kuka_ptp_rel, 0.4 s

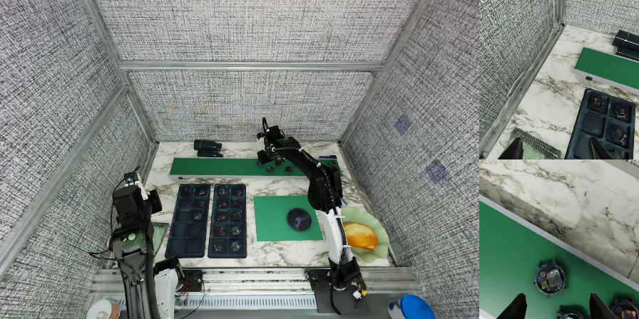R joints 23 137 125 -46 -2 -5, 542 -68 96, 46 24 -86, 48 -88 1, 52. L joints 20 37 51 -47 -2 -1, 220 393 267, 78 32 -54, 38 -93 0, 52. Camera -131 69 885, 64 -1 -77, -1 -100 1

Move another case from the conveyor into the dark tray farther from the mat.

R: PTP_REL {A1 0.00, A2 1.43, A3 -1.13, A4 2.46, A5 -0.13, A6 -0.08}
R: GRIP(52.3)
L: GRIP(52.3)
